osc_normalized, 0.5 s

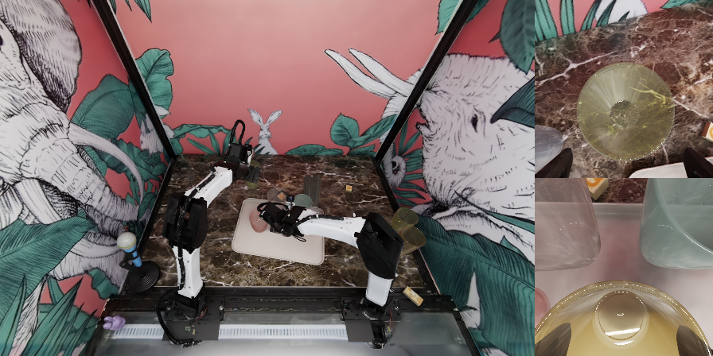R 289 -29 75, 51 -11 -85, -16 -99 4, 81. L 508 143 145, 61 -20 -76, -30 -95 1, 90. Camera -127 64 882, 63 -1 -77, 0 -100 1

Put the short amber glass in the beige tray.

[0.000, 0.001, -0.018, 0.000, 0.006, 0.010, -1.00, 0.185, -0.059, -0.218, 0.001, -0.005, 0.005, -1.00]
